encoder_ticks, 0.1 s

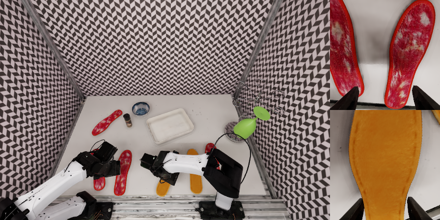R joints 65 100 61 -54 10 93, 147 -59 32, 13 -11 -99, -46 -89 3, 62. L joints -32 58 37 -57 -6 -41, 162 227 70, 21 -2 -98, 17 -98 5, 79. Camera -117 -56 896, 63 1 -78, -1 -100 -2
2790,3183,2747,1438,2163,3101,62,1685,2712,2466,1400,1980,1587,79

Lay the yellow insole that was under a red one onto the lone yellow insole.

2739,3051,2736,1360,2167,2964,42,1949,2738,2543,1331,2003,1771,84
